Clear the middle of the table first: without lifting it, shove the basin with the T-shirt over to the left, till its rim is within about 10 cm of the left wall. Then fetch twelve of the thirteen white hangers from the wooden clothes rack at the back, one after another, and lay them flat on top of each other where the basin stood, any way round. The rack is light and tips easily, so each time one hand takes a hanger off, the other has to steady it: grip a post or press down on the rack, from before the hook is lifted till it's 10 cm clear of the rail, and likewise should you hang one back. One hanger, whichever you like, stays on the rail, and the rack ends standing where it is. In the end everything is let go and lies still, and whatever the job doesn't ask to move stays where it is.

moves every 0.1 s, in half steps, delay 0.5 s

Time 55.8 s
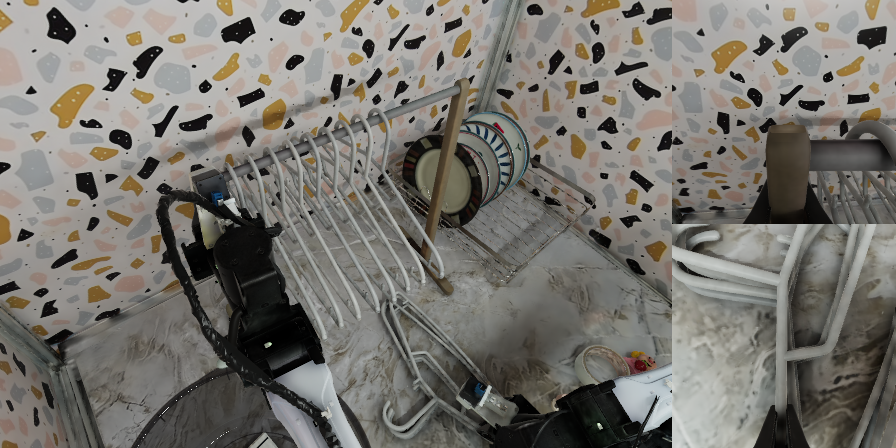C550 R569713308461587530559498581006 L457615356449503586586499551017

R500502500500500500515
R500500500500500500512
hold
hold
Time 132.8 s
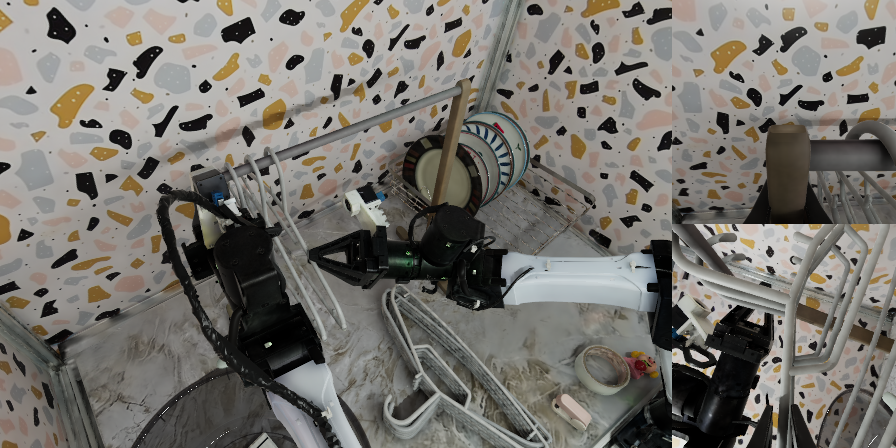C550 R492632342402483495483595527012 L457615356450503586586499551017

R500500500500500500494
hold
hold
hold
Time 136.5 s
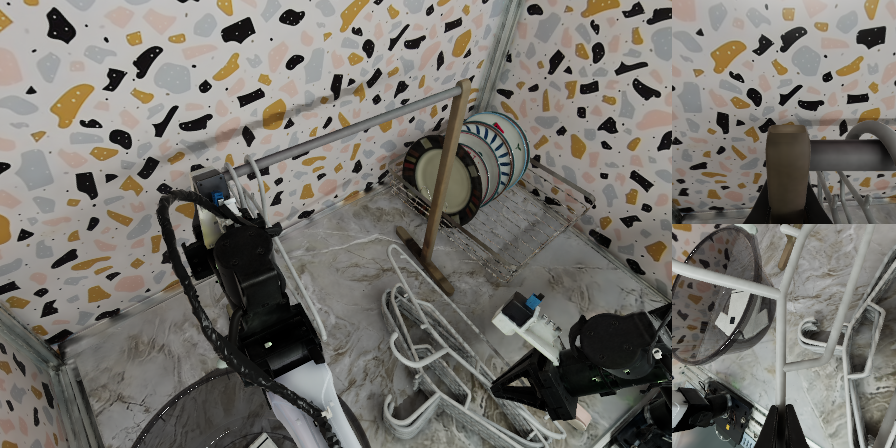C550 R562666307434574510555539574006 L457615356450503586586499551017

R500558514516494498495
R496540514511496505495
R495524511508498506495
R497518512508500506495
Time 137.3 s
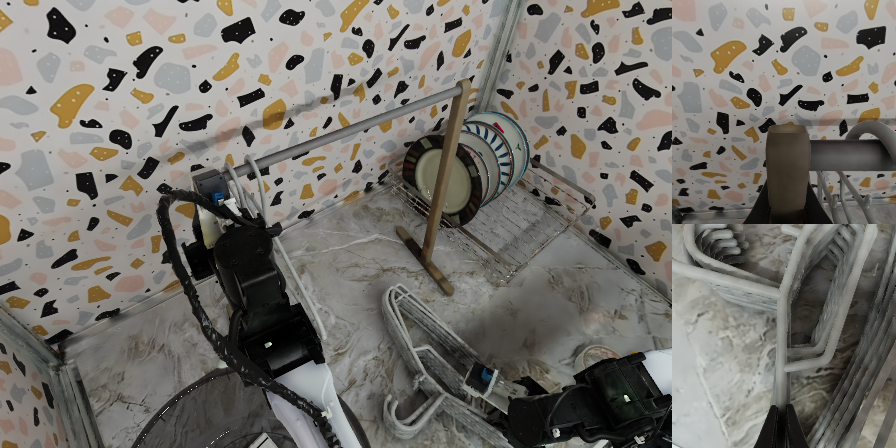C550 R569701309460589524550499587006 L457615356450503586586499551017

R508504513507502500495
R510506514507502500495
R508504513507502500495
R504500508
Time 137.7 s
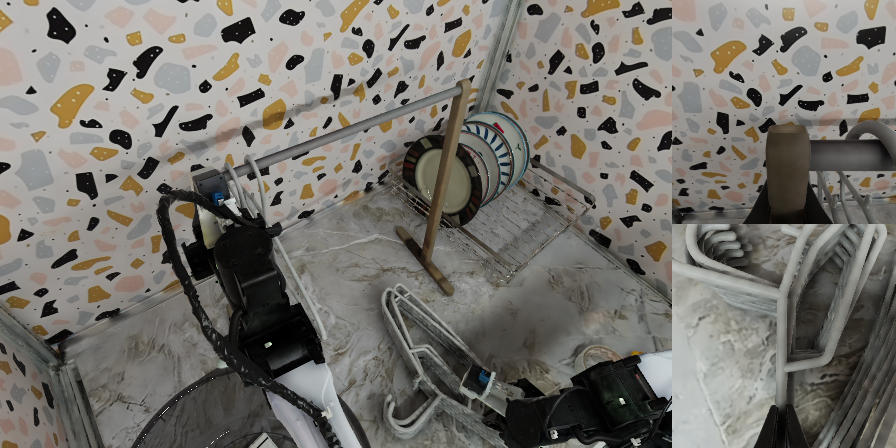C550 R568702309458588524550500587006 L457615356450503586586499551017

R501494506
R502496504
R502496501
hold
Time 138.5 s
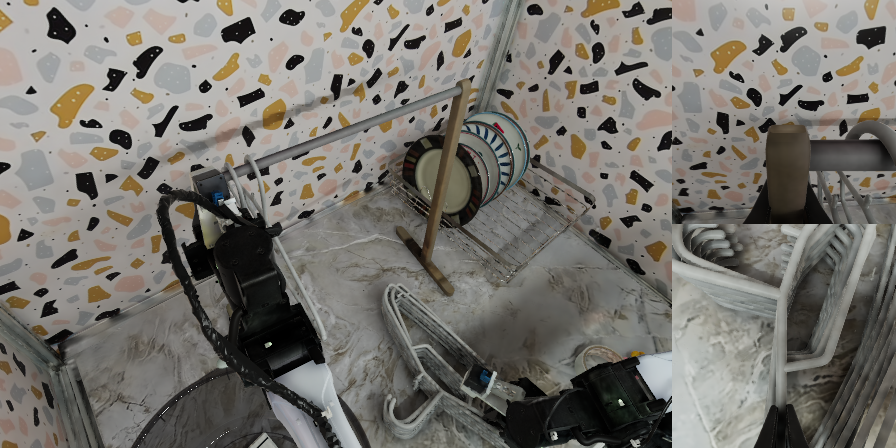C550 R569703311459587527551497586006 L457615356450503586586499551017

hold
R501498498497500501515
R501498498498500499515
R501500498498500499512
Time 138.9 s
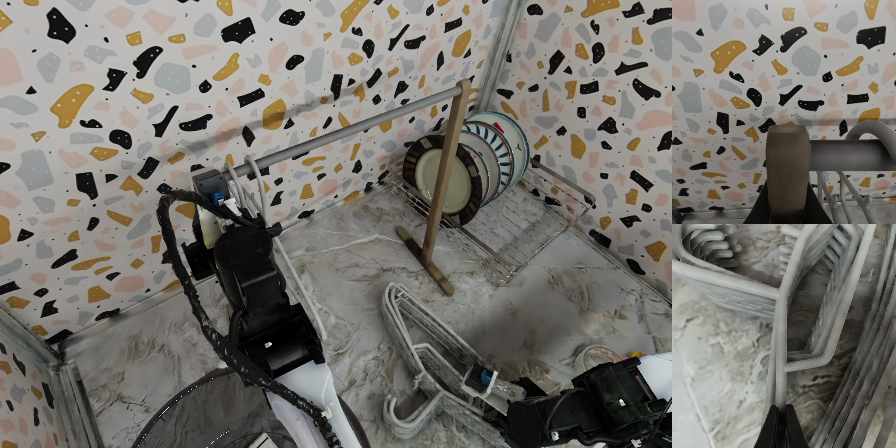C550 R569703311459587528551497586006 L457615356450503586586499551017

hold
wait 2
R501488498
R501472498
R478438504491500511500
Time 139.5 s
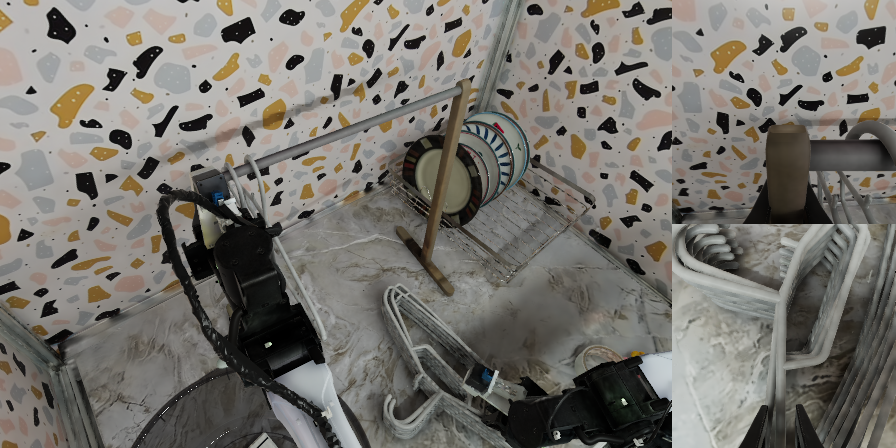C550 R569702311458586528551497586019 L457615356450503586586499551017

R453404509482502524500
R420392519471502541500
R399398526461504551500
R384410526457502558500
R374408519452500564500
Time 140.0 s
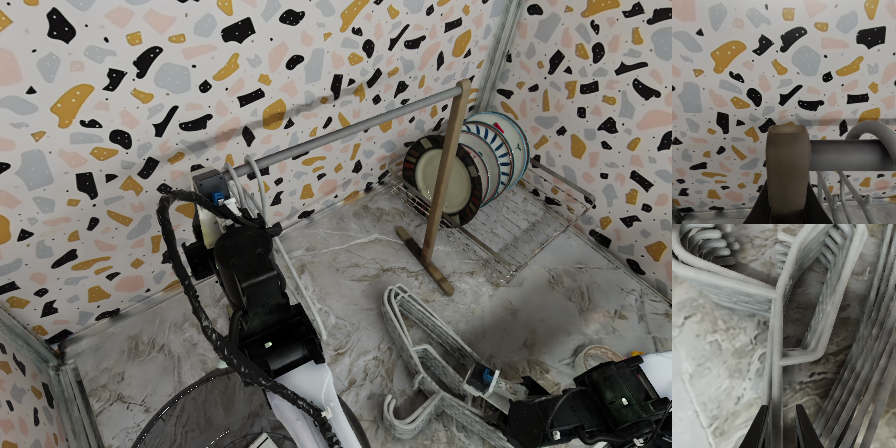C550 R569700311459587527551497586019 L457615356450503586586499551017

R364396517451498570500
R358388518451498573500
R359386524450498575506
R364380527449500577506
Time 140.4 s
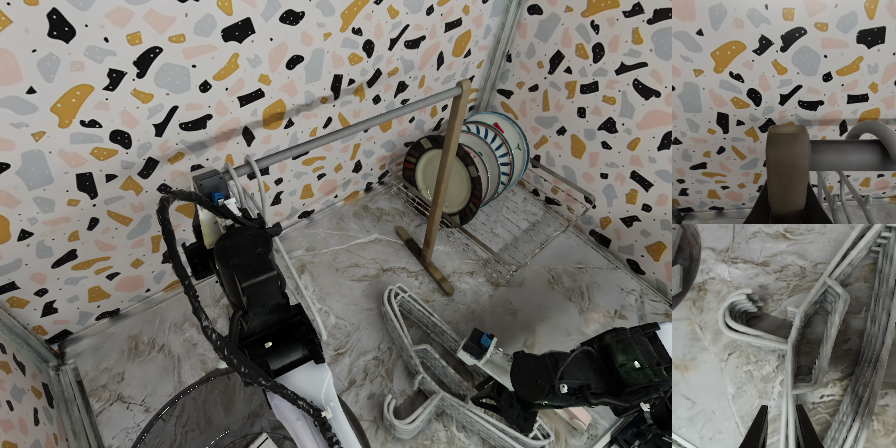C550 R558687316443580518554520582019 L457615356450503586586499551017

R370372533448500578509
R375362537450500579506
R379354542451500580510
R386350544451500580507
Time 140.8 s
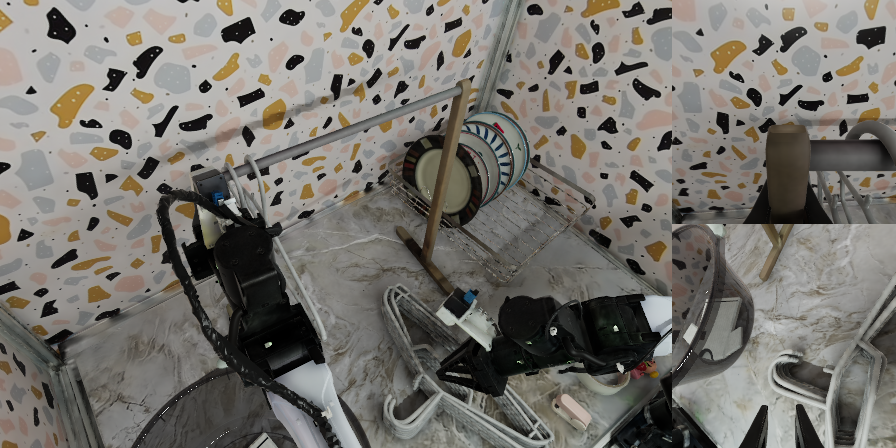C550 R541675321422563505546551572021 L457615356450503586586499551017

R393348549451500580511
R399350551451500580507
R403368541461500570507
R410388531470498557500
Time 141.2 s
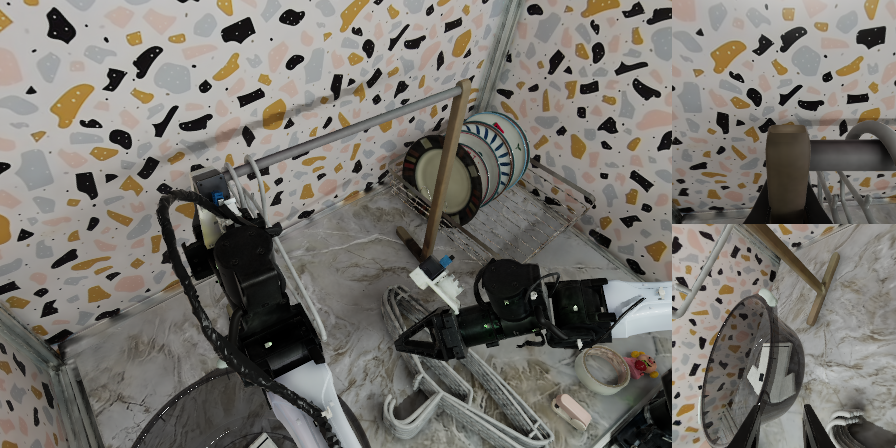C550 R522663328407536497529579555033 L457615356450503586586499551017

R434418516482498538500
R457444507489498527500
R477468502494498516500
R487482506497498512500
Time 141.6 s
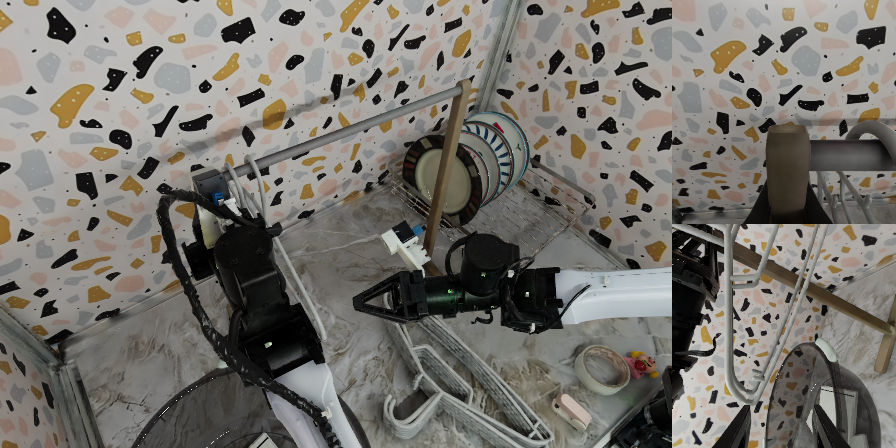C550 R505646335400503497502594534044 L457615356450503586586499551017

R489492505499500509500
R491494503499500509500
R491494503500500507500
R491494503500500507500
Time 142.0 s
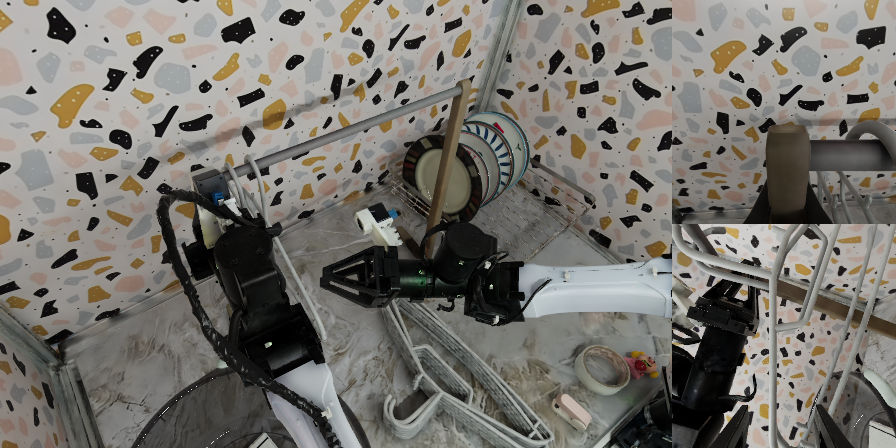C550 R496637337401490497489596527046 L457615356450503586586499551017

R493496503500500507500
R496494502
R499492502
R500492500
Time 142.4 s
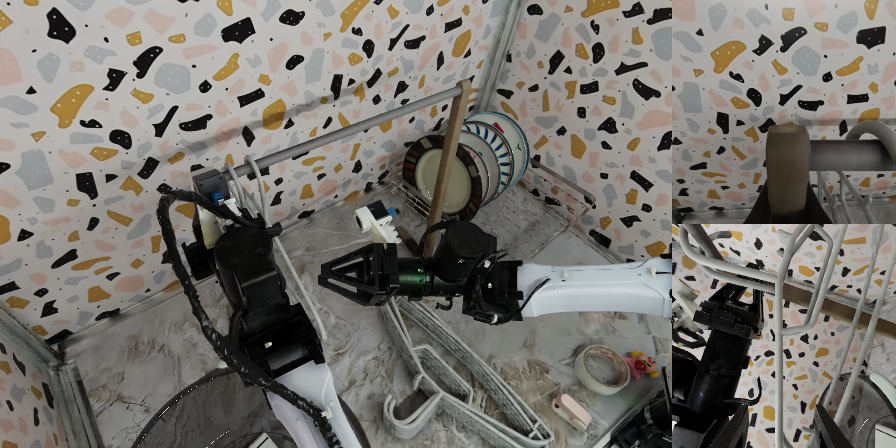C550 R496636337401489497488596527046 L457615356450503586586499551017

R500496500
hold
hold
hold
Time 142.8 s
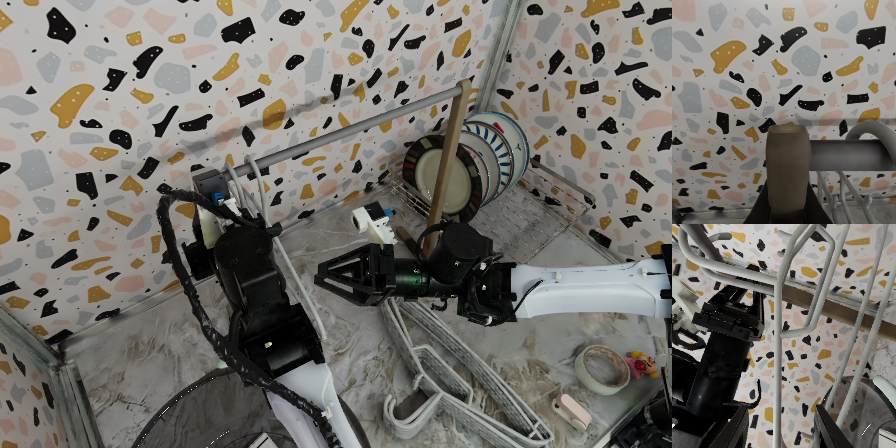C550 R495636338401486497486595526046 L457615356450503586586499551017

hold
hold
hold
hold
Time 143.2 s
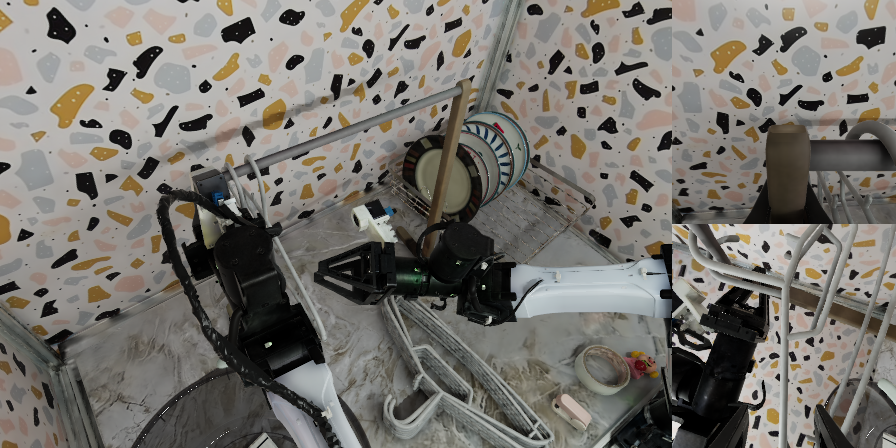C550 R495635338401485497484595527046 L457615356450503586586499551017

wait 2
R491502499
R481498497
R467496495498500496500
R460496492
R459502489497500493500
R462508492497500493500
R472514496497500493485
R481516497497500493485
R489514498497500493472
R495510497499500494480
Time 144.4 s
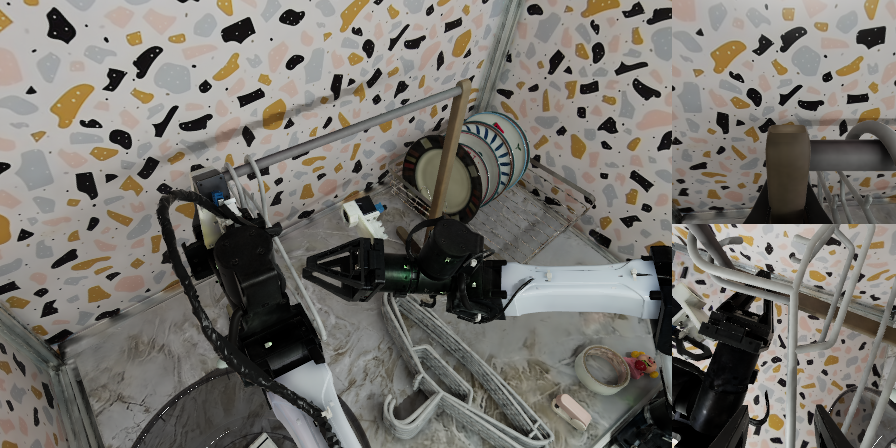C550 R489632338401483497483595527046 L457615356450503586586499551017

R496506495498500496489
R498504496
R498504496
R498504496
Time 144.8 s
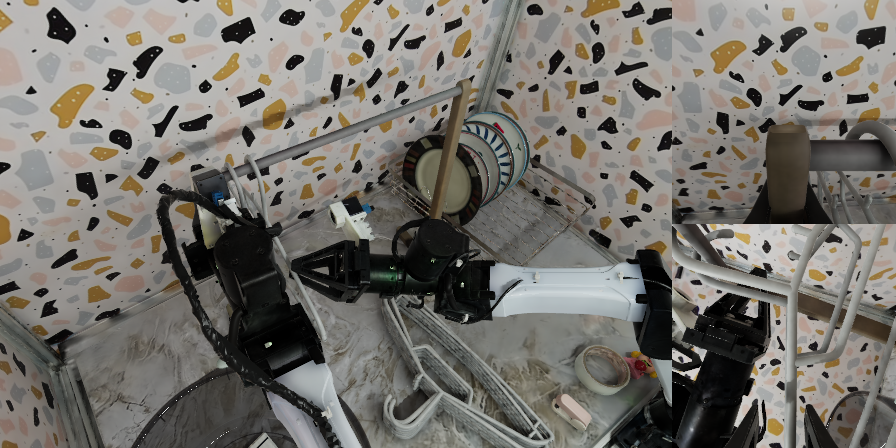C550 R486633337401485498485595526023 L457615356450503586586499551017

R498504496499498497488
R498502499501500498488
R498500499500500500494
R500500500502500501494
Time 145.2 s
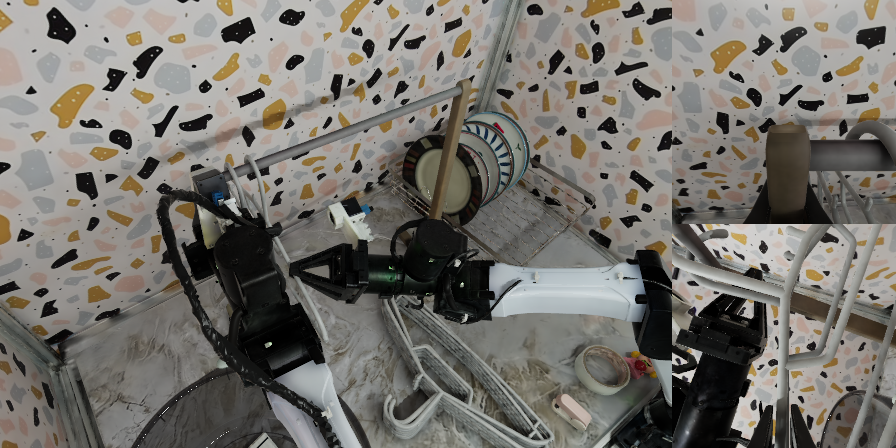C550 R486633337401486498486596526012 L457615356450503586586499551017

R501498498502500501494
hold
hold
hold
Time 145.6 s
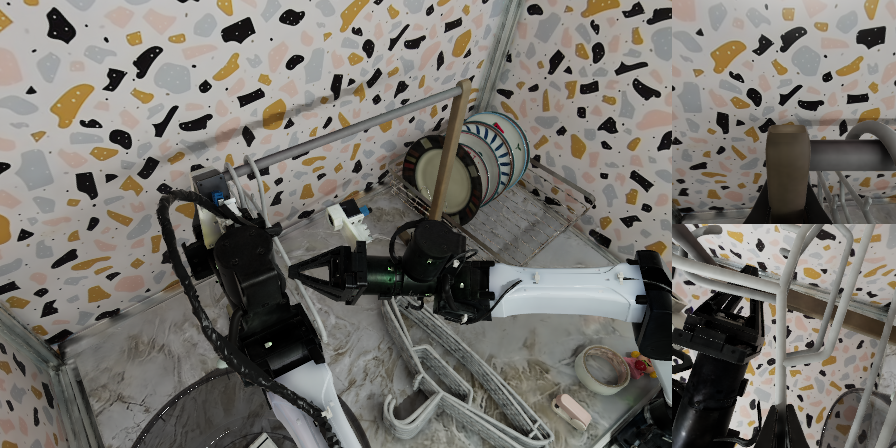C550 R485634337401487498487596525006 L457615356450503586586499551017

hold
R500484500
R500468500
R501440498
R505418496
R507422493
R511438491
R514470486499500494494
R521486480500500493494
R530484472
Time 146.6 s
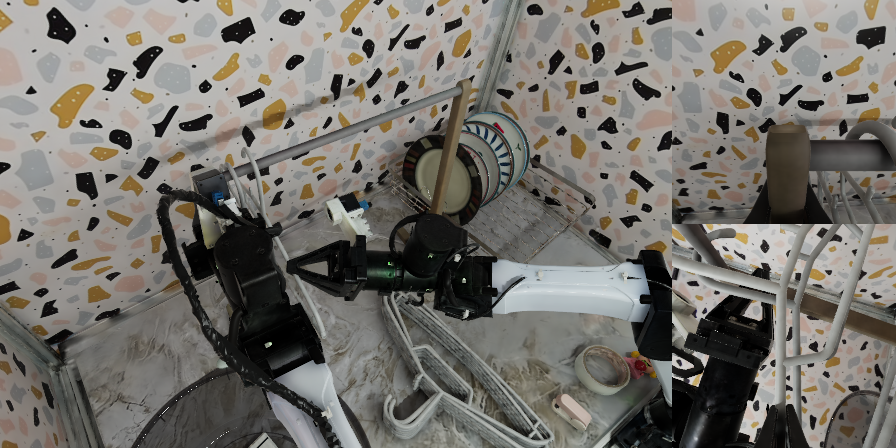C550 R485626337401485498485596526006 L457615356450503586586499550017

R544476467
R558462457
R568448452503502509494
R579444440503504514494
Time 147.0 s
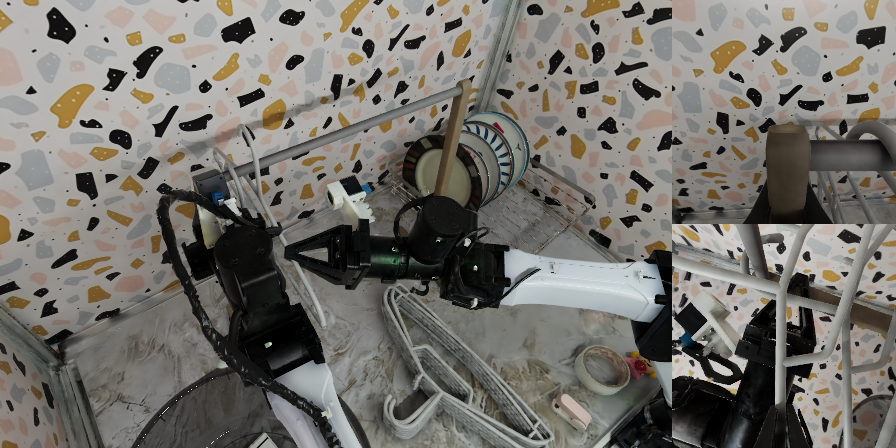C550 R485621335401486497486596525006 L457615356450503586586499550017

R586444432504504515494
R610460432511504505494
R631470436519504493494
R654486453528504476494
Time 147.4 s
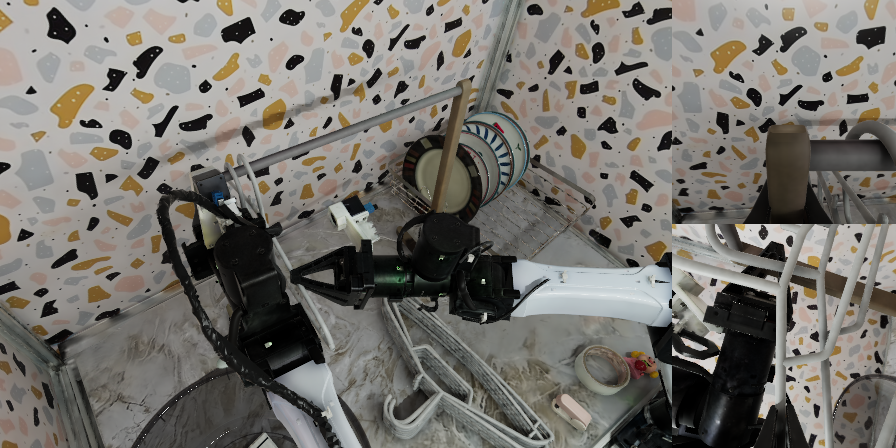C550 R489627328400494496493597524006 L457615356450503586586499550017

R663500464537504462494
R665528476543504447494
R665564480547504433494
R656606486549504422494
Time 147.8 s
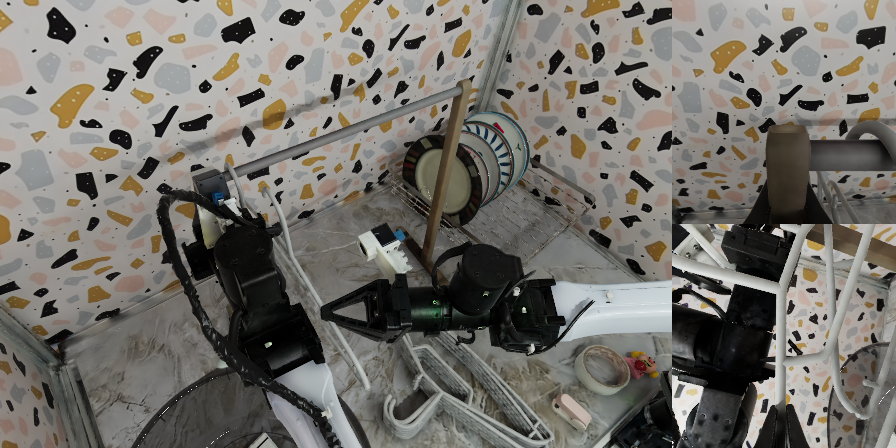C550 R502628314400498495496596527006 L457615356450503586586499550017

R651638493551504416494
R641666505552504412494
R634680515552506412494
R626686524551506416494
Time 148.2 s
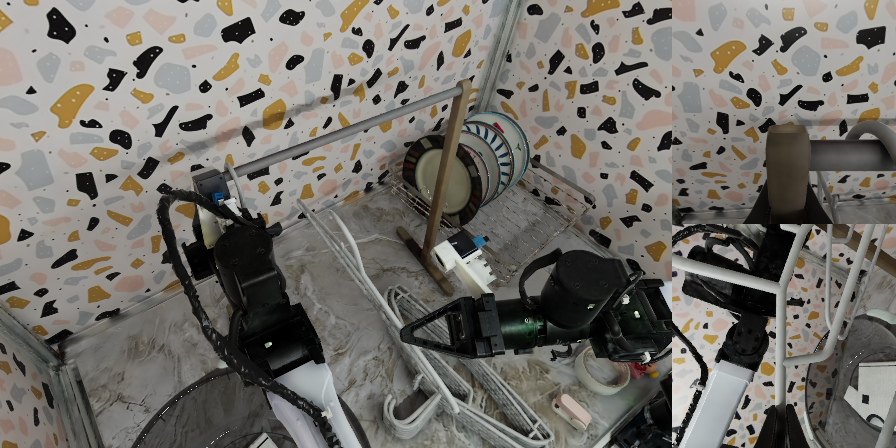C550 R527624307401515496512590543006 L457615356450503586586499550017

R620686529550506421494
R604678531553502425494
R589670533552498429494
R559664530550494435494
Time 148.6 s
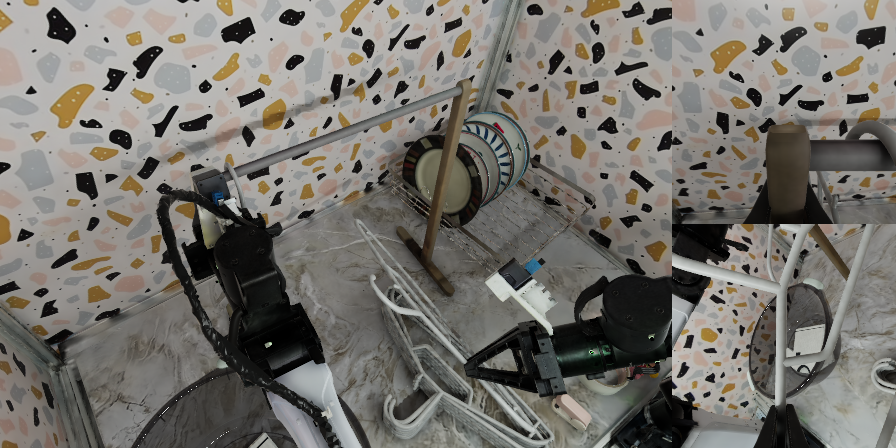C550 R547643304414551502541567561006 L457615356450503586586499550017

R543664529545492439494
R531632526535492458494
R523602523524496475494
R516564520516498491494
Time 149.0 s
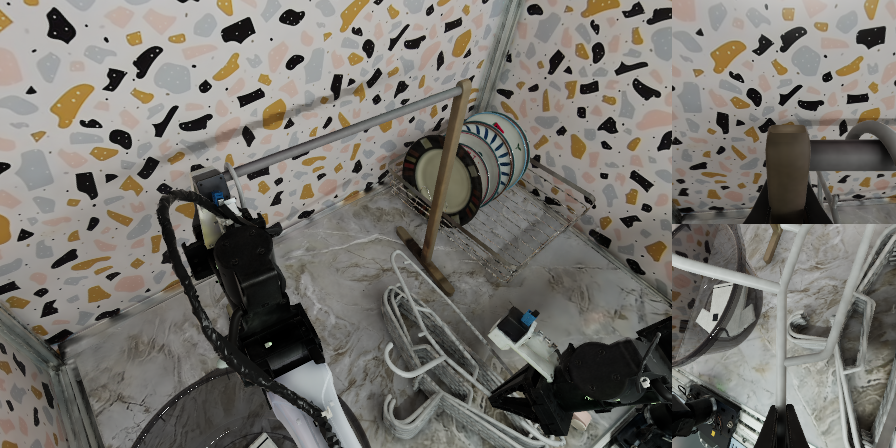C550 R561670305439577516559532574006 L457615356450503586586499550017

R506542516510500499494
R503528514506502502494
R506522513506502502494
R507514512506504499494
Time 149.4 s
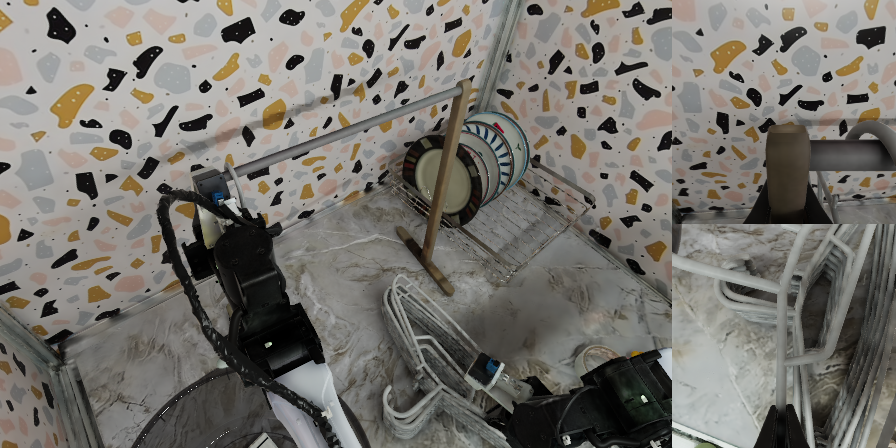C550 R567695307461588528560501580006 L457615356450503586586499550017

R510510514507504497494
R513508513507504497494
R513506513507504497494
R513504513506504499494
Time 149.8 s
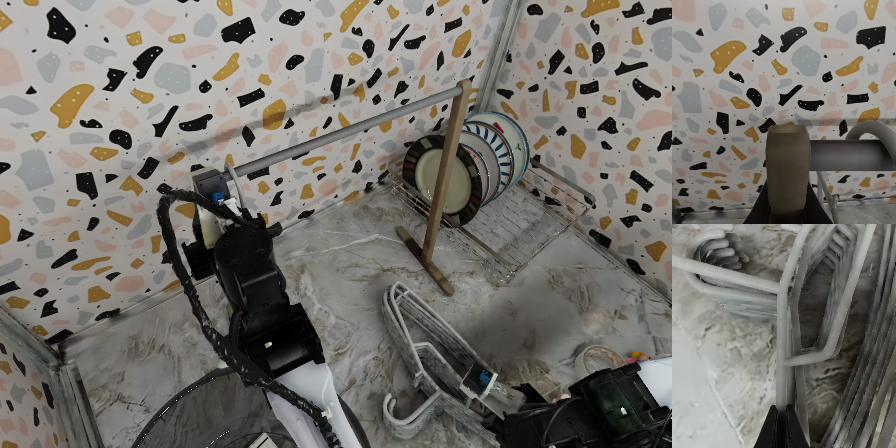C550 R566700307460587528559500581006 L457615356450503586586499550017

R514506514507504497494
R514506512504502498494
R511502509
R506498506
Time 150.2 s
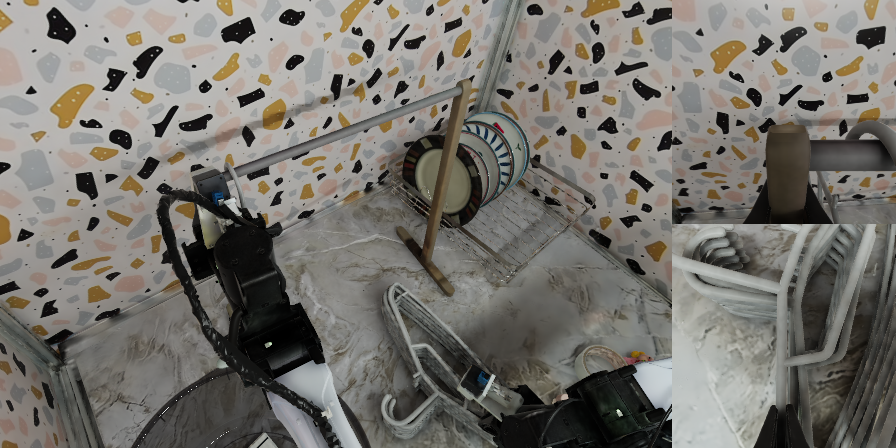C550 R566701307460587529559500581006 L457615356450503586586499550017

R502494504
R501492503
R502492501
R502494501
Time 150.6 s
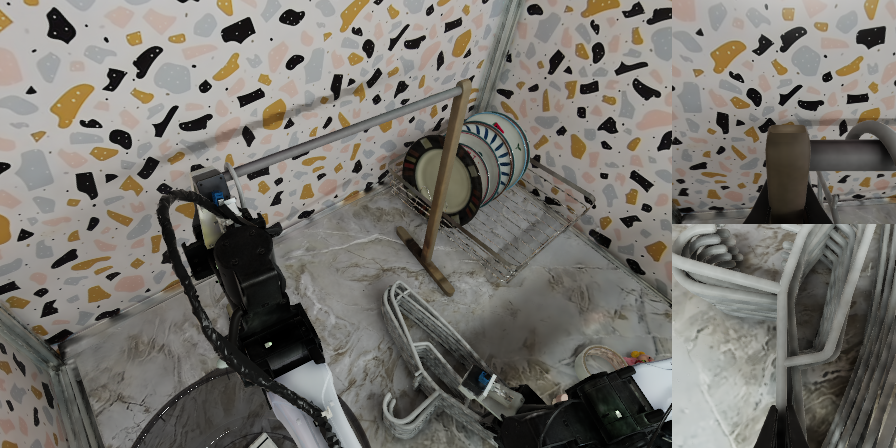C550 R567702308461587531559498581006 L457615356450503586586499550017

hold
hold
hold
hold
R500502500501500498515 L500500500500500500514
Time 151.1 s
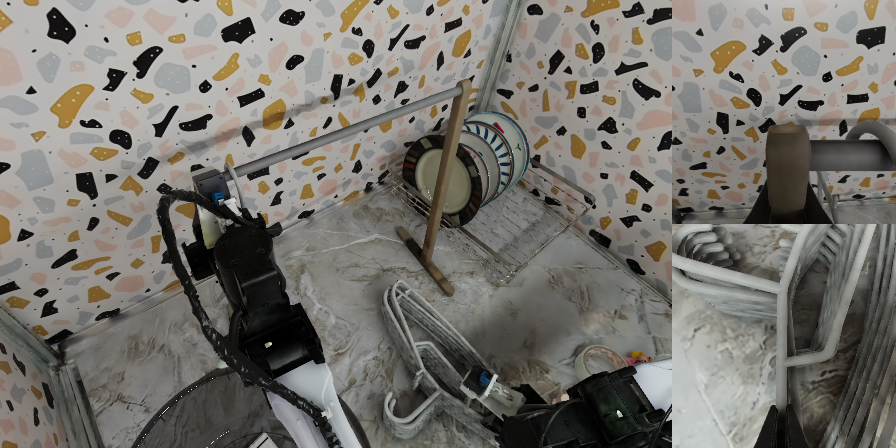C550 R567701309461587531559498581006 L457615356450503586586499550017

R501502498501500498515 L500500500500500500508
R500502500501500498512 L499500502499500502507
L500480500502500511500
L500468500506500516500
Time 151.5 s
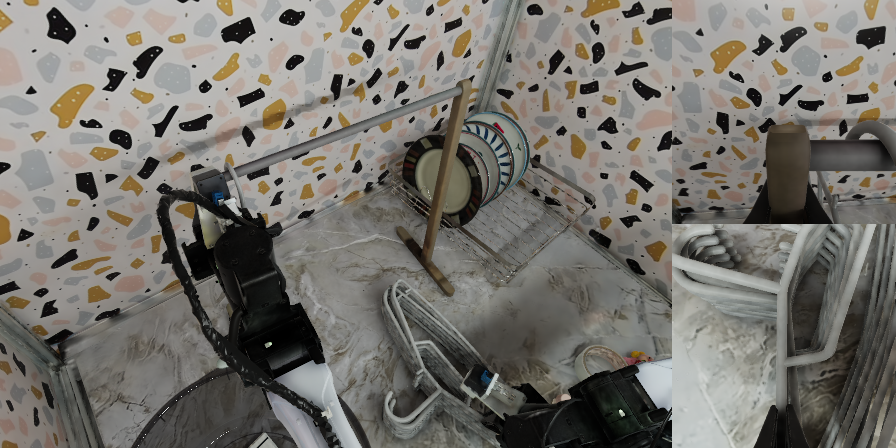C550 R567701309460587531559498581006 L457615356450503586586499550017

L500468500506500516500
L500468500506500516500
R498486499 L500474500506500513507
R498472499 L500482500504500508507
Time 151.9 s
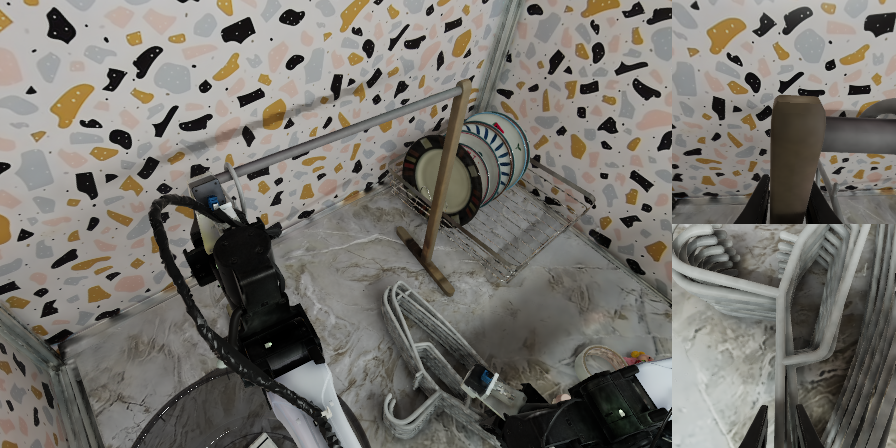C550 R568701309461587531559498580019 L457620356450509586586493551025

R509440508500500500507 L504488493
R518410519499500502507 L507492486
R548394539499500502518 L517494468
R569392558499500502514 L529492450
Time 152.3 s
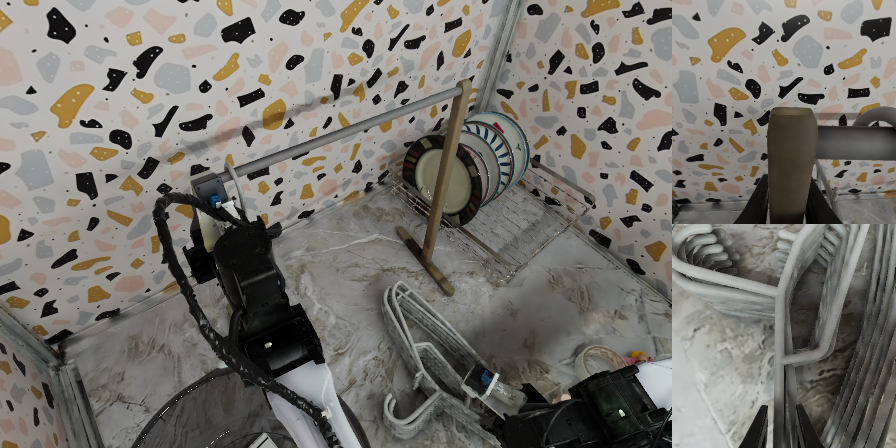C550 R568701309461587531559497580019 L457617356450505586586497551028

R584408565499500497519 L535474425
R585420559499496494512 L537452409
R564444540498494492511 L529448399506500502500
R547462524496492492505 L519458395
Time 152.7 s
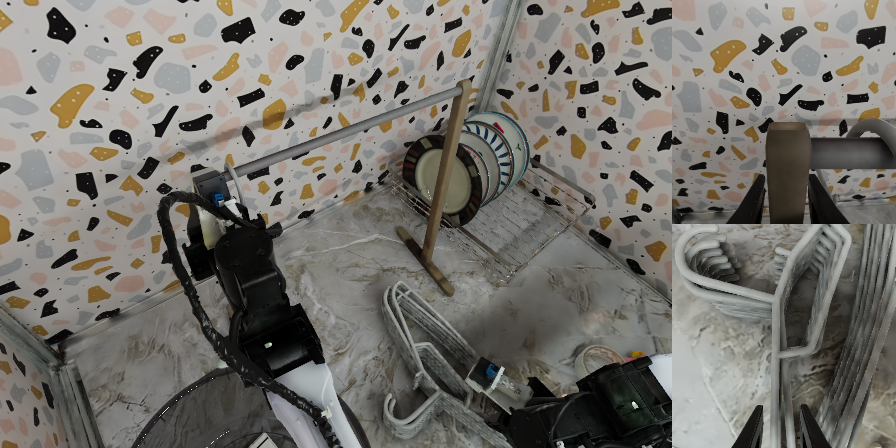C550 R569691311460586532560498580032 L457617356450504586586499550031

R526482505494492494500 L511478416
R512494496494494494500 L509496439
R503496492494494498500 L511508469493504496500
R498494492494496501500 L508516484493504496500
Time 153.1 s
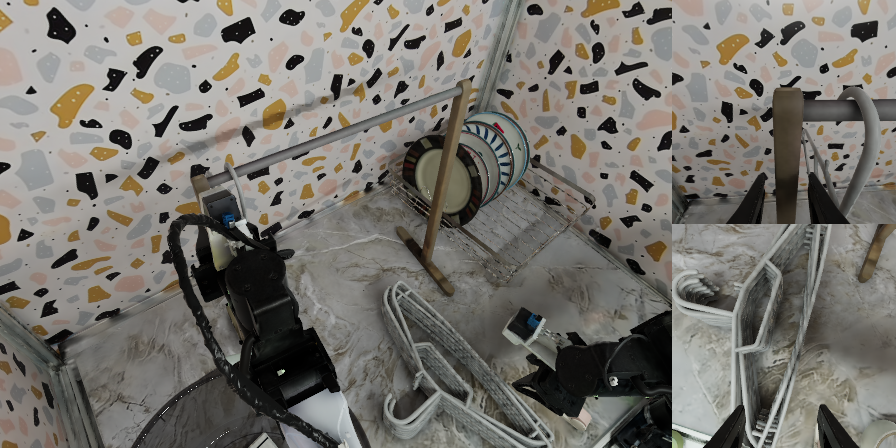C550 R581676323459585534562498578053 L462614345450502586586499550031

R496494492493496503500 L508514488494502494500
R496492492493498503500 L506512487496502495500
R494492494495498504500 L506508487496502495500
R495494497 L506508487496502495500
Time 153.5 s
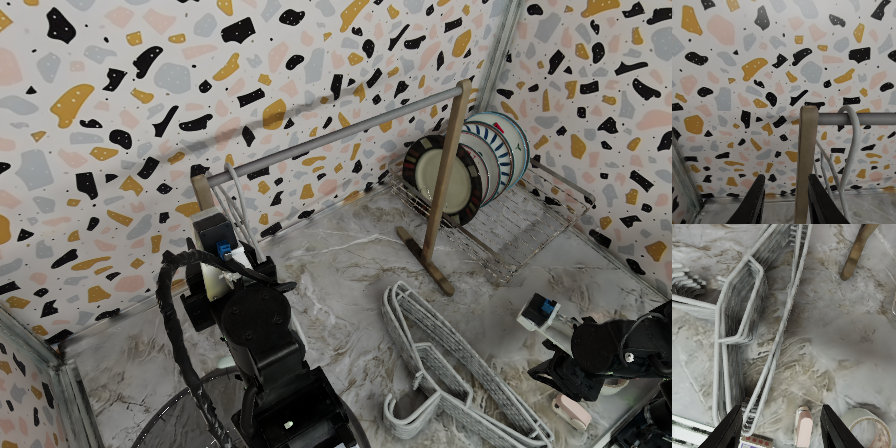C550 R585674324462586534561495579055 L463609334449499586586499551031

L506502487
L504498491
L502498494
hold
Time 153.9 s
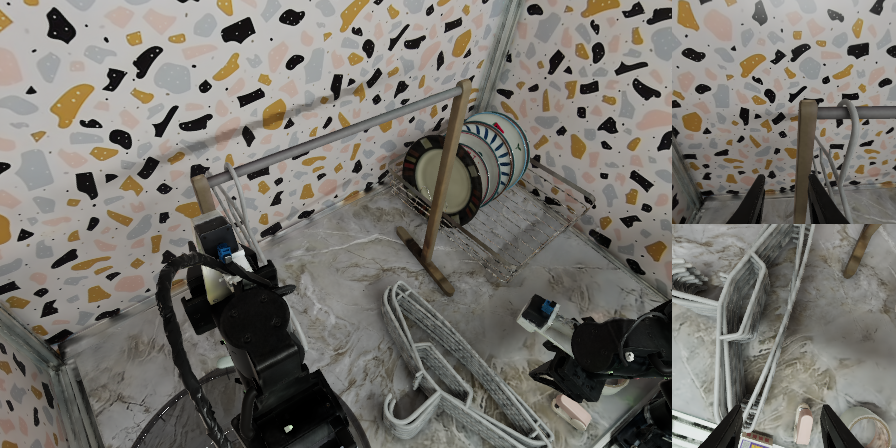C550 R585674323462587532560497580055 L463611335450501586586499550031

L499504502
hold
hold
hold
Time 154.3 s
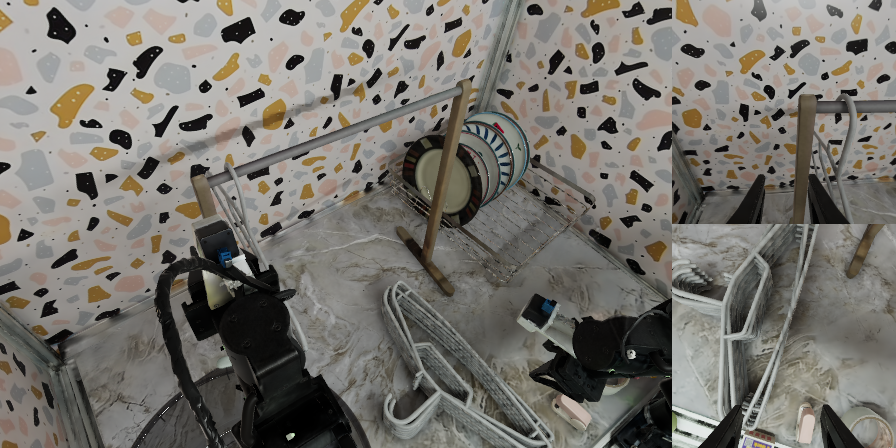C550 R585674323461587531559498581055 L464611333450502587587499550031

hold
hold
hold
hold
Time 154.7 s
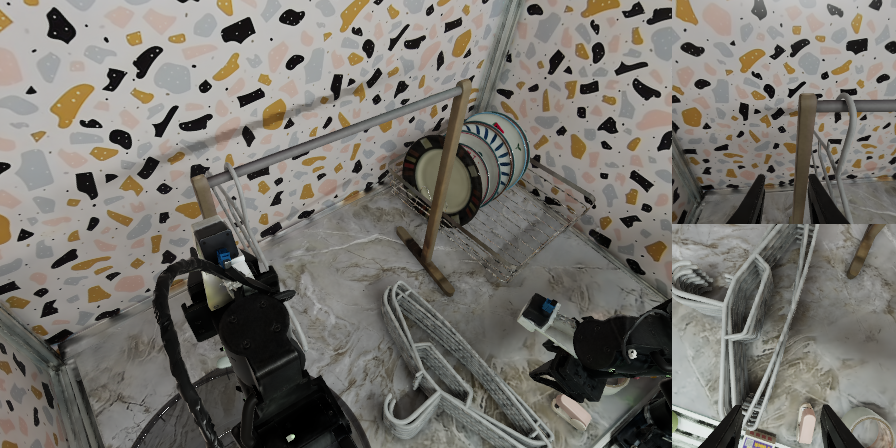C550 R585673323461587531559498581055 L464611333450503587587498550031

hold
hold
hold
hold
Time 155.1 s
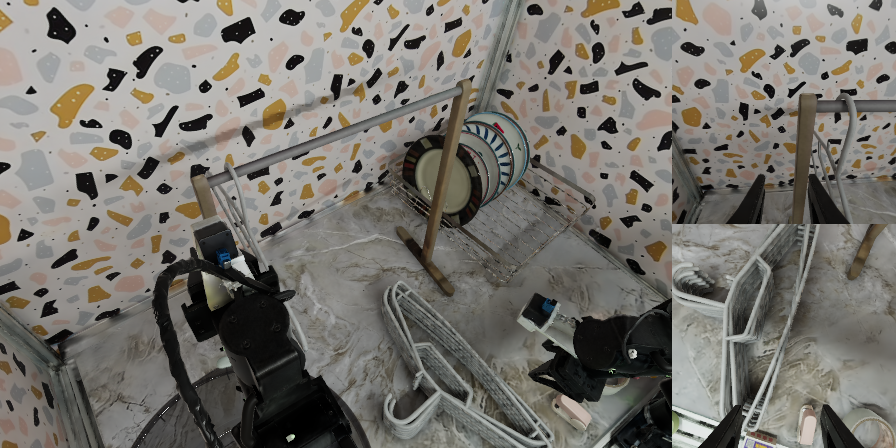C550 R584673323460587531559498581055 L464611333450503587587498550031

hold
hold
hold
hold
